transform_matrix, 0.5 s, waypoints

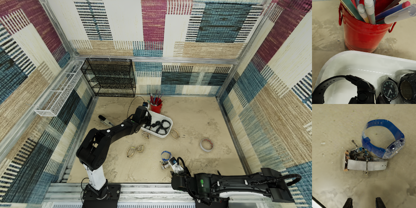R 98 -100 67, 50 37 -78, 58 -81 -1, 26. L 446 60 110, 68 -33 -65, -30 -94 17, 21. Camera -60 18 894, 62 -1 -78, 0 -100 2
right matrix: 0.638 0.581 0.505 0.098 0.448 -0.814 0.371 -0.100 0.626 -0.011 -0.780 0.067; gripper: 0.026
left matrix: 0.669 -0.298 0.681 0.446 -0.079 -0.939 -0.334 0.060 0.739 0.170 -0.652 0.110; gripper: 0.021

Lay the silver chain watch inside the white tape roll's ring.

right matrix: 0.634 0.546 0.548 0.103 0.414 -0.838 0.355 -0.104 0.653 0.002 -0.757 0.059; gripper: 0.025
left matrix: 0.606 -0.402 0.686 0.461 -0.104 -0.895 -0.433 0.041 0.788 0.191 -0.585 0.133; gripper: 0.000
